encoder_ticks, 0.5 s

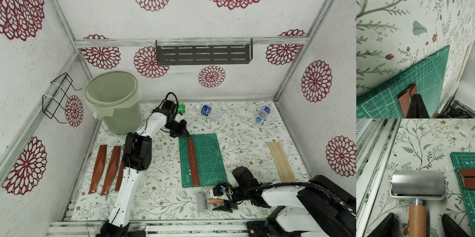R joints 32 79 9 14 -42 -44, 128 -92 16, 1 79 -61, 100 -1 1, 66. L joints -22 153 133 -55 41 -23, 473 -12 41, -7 -69 -72, -7 -72 69, 0. Camera -104 68 878, 64 -3 -77, -7 -100 -2
2411,2942,2148,2203,1569,1552,66,1796,3785,3565,1419,2519,1783,0

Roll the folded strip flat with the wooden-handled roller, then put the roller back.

2414,2935,2153,2189,1573,1550,0,1797,3749,3458,1500,2518,1772,0
